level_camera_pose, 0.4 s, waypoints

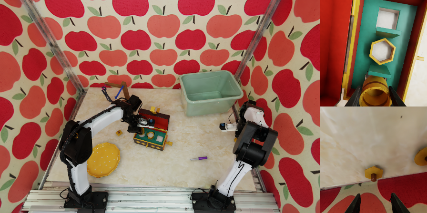R 452 818 407, 20 98 -5, 28 -1 96, 46. L -120 793 433, 32 95 -1, -11 3 -99, 39. Camera 885, -1 79 61, 100 1 0
R613705352520598495528499596046 L470698358532595499489503401039

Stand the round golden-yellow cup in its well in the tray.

R613705352520598495528499596045 L470702358530595497488500401000
